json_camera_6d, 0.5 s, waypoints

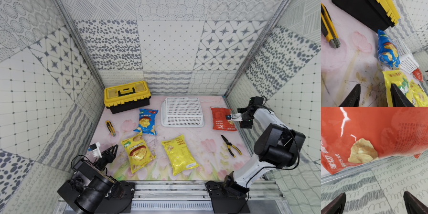R 576 91 815, 27 30 91, 6 -95 29, 87. L -292 257 725, 37 -56 74, 68 -38 -63, 48. Camera 799, 0 -63 -78
{"right": {"position": [0.576, 0.091, 0.815], "rotation": [-0.960, 0.023, 0.280, 0.063, -0.954, 0.294], "gripper": 0.087}, "left": {"position": [-0.292, 0.257, 0.725], "rotation": [-0.633, -0.735, -0.243, 0.679, -0.376, -0.631], "gripper": 0.048}}

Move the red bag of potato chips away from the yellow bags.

{"right": {"position": [0.589, 0.100, 0.861], "rotation": [-0.987, -0.025, 0.156, 0.068, -0.958, 0.279], "gripper": 0.088}, "left": {"position": [-0.292, 0.257, 0.725], "rotation": [-0.633, -0.735, -0.243, 0.679, -0.376, -0.631], "gripper": 0.049}}
